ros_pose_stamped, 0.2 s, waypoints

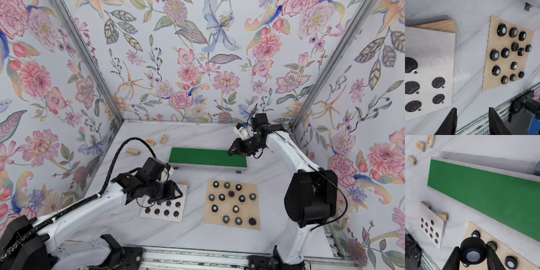R 410 -143 166, 16 60 -79, 28 -79 -55, 30. L 214 92 118, 15 -56 -82, 3 -82 57, 37. Camera -44 -36 809, 65 4 -76, 6 -100 -1
right_pose: {position: {x: 0.4100, y: -0.1427, z: 0.1660}, orientation: {x: -0.939, y: -0.109, z: -0.119, w: 0.305}}
right_gripper: {position: 0.0297}
left_pose: {position: {x: 0.2136, y: 0.0916, z: 0.1176}, orientation: {x: 0.952, y: 0.038, z: 0.065, w: 0.296}}
left_gripper: {position: 0.0368}

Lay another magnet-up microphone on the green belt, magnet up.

right_pose: {position: {x: 0.4194, y: -0.1631, z: 0.1384}, orientation: {x: -0.962, y: -0.120, z: -0.076, w: 0.232}}
right_gripper: {position: 0.0224}
left_pose: {position: {x: 0.2110, y: 0.1006, z: 0.0821}, orientation: {x: 0.972, y: 0.064, z: 0.060, w: 0.219}}
left_gripper: {position: 0.0367}
